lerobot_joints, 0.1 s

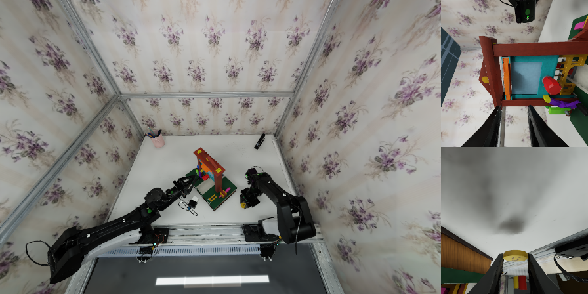R joints 11 77 40 -62 -21 69, 141 -211 45, -21 33 -92, -85 -52 0, 31. L joints -50 48 15 35 -1 91, 210 58 234, 66 -75 1, 3 1 -100, 36. Camera -128 -71 883, 65 -1 -76, -2 -100 0
{"right_j1.pos": 11.4, "right_j2.pos": 77.5, "right_j3.pos": 39.8, "right_j4.pos": -61.8, "right_j5.pos": -21.2, "right_j6.pos": 68.9, "right_grip.pos": 37, "left_j1.pos": -49.6, "left_j2.pos": 48.3, "left_j3.pos": 14.8, "left_j4.pos": 34.6, "left_j5.pos": -0.6, "left_j6.pos": 91.4, "left_grip.pos": 42}

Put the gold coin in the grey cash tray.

{"right_j1.pos": 11.1, "right_j2.pos": 76.9, "right_j3.pos": 40.7, "right_j4.pos": -63.2, "right_j5.pos": -21.1, "right_j6.pos": 68.6, "right_grip.pos": 0, "left_j1.pos": -49.6, "left_j2.pos": 48.3, "left_j3.pos": 14.8, "left_j4.pos": 34.6, "left_j5.pos": -0.6, "left_j6.pos": 91.4, "left_grip.pos": 43}
